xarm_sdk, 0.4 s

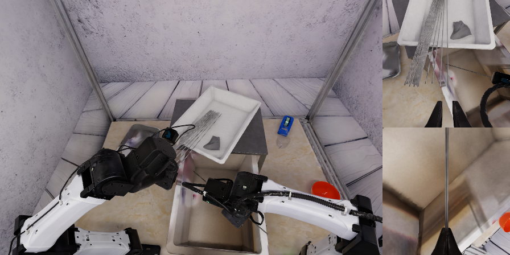R 126 -68 179, 26 -12 -96, 72 -64 27, 3. L 176 152 351, 64 -27 -72, -40 -92 -1, 11. Camera -150 43 883, 67 9 -74, 9 -100 -4
right.set_servo_cartesian([126.3, -68.0, 178.9, 164.1, -4.5, 49.7])
right.set_gripper_position(30)
left.set_servo_cartesian([176.2, 152.1, 351.2, -179.5, -43.9, -23.7])
left.set_gripper_position(103)

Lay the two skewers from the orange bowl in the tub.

right.set_servo_cartesian([138.8, -41.9, 131.9, 162.2, -7.2, 37.2])
right.set_gripper_position(0)
left.set_servo_cartesian([176.5, 152.2, 350.9, -179.5, -43.9, -23.7])
left.set_gripper_position(98)
